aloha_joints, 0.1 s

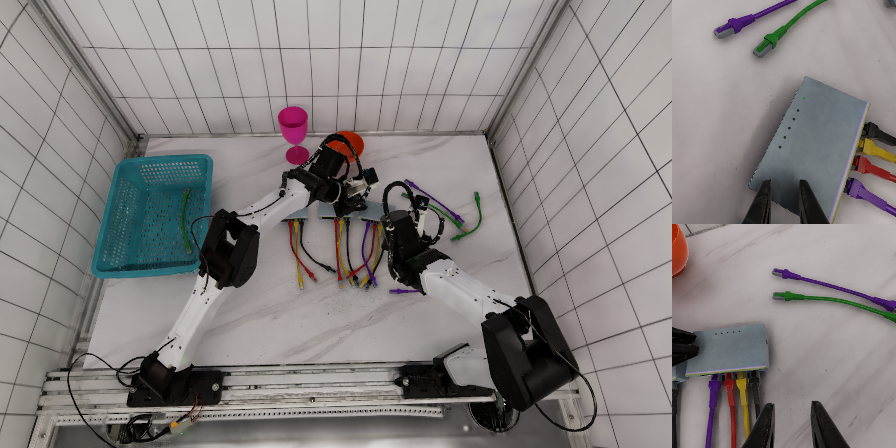R joints 25 79 37 -5 29 33, 344 -238 100, 74 -20 -65, -32 -95 -7, 23. L joints -37 152 130 -33 30 31, 459 -138 39, 11 -70 -71, -98 -20 5, 16. Camera -81 -39 915, 48 -2 -88, -3 -100 1
[-0.644, 2.646, 2.277, -0.568, 0.517, 0.533, 0.17, 0.430, 1.377, 0.640, -0.080, 0.514, 0.579, 0.24]

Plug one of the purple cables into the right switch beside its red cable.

[-0.644, 2.615, 2.291, -0.548, 0.546, 0.532, 0.18, 0.214, 1.093, 0.436, -0.191, 0.381, 0.398, 0.25]
